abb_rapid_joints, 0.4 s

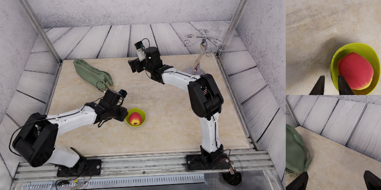R joints 32 117 87 8 -2 -1, 518 14 216, 79 50 -36, 54 -84 0, 85. L joints -37 80 39 -16 5 -12, 259 92 78, 39 -39 -83, -49 -86 17, 19. Camera -186 -5 892, 56 -1 -83, -4 -100 -2
T_ROB_R: MoveAbsJ [32.0,116.9,87.2,8.1,-1.8,-0.9], vmax, fine, tool0;
T_ROB_R: g_MoveTo 84.9;
T_ROB_L: MoveAbsJ [-37.1,80.2,39.3,-15.7,4.7,-12.4], vmax, fine, tool0;
T_ROB_L: g_MoveTo 19.0;

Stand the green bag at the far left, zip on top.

T_ROB_R: MoveAbsJ [32.1,117.2,87.2,7.9,-1.5,-1.0], vmax, fine, tool0;
T_ROB_R: g_MoveTo 85.6;
T_ROB_L: MoveAbsJ [-34.7,73.2,39.9,-24.8,6.3,-9.8], vmax, fine, tool0;
T_ROB_L: g_MoveTo 19.6;
